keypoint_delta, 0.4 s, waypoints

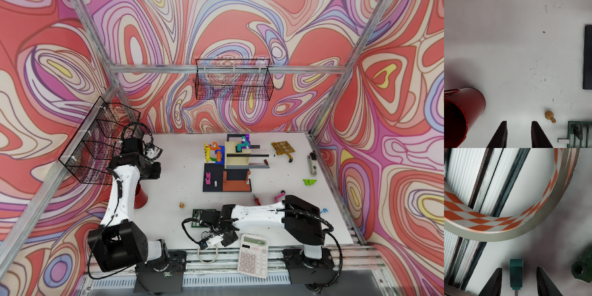R 17 870 213, -3 100 -1, -48 -1 88, 33. L -292 690 426, 4 91 41, 100 -5 2, 22. Camera 890, 1 77 64, 100 -1 0

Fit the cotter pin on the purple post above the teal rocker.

R503506501504500495500501503 L500500500504500500495500500
